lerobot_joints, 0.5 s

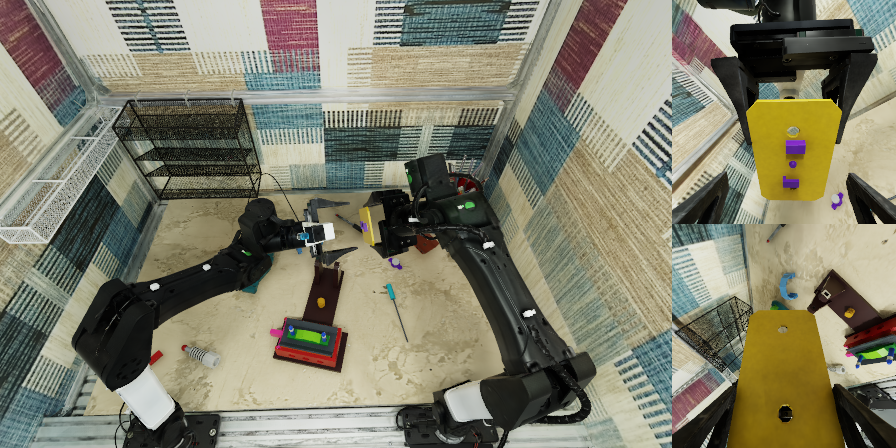R joints 17 80 95 -63 -22 95, 321 -145 332, 47 53 -71, -77 -15 -62, 80. L joints -38 99 69 32 43 40, 331 -93 319, 16 -99 1, -75 -13 -65, 93. Camera -122 -65 881, 63 0 -77, -3 -100 -2
{"right_j1.pos": 17.1, "right_j2.pos": 79.8, "right_j3.pos": 94.9, "right_j4.pos": -63.4, "right_j5.pos": -21.6, "right_j6.pos": 94.6, "right_grip.pos": 86, "left_j1.pos": -37.6, "left_j2.pos": 99.5, "left_j3.pos": 69.2, "left_j4.pos": 31.7, "left_j5.pos": 43.1, "left_j6.pos": 40.4, "left_grip.pos": 100}

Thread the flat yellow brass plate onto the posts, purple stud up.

{"right_j1.pos": 17.5, "right_j2.pos": 79.3, "right_j3.pos": 97.1, "right_j4.pos": -64.4, "right_j5.pos": -24.5, "right_j6.pos": 95.7, "right_grip.pos": 42, "left_j1.pos": -37.6, "left_j2.pos": 99.5, "left_j3.pos": 69.3, "left_j4.pos": 31.9, "left_j5.pos": 43.0, "left_j6.pos": 40.4, "left_grip.pos": 99}
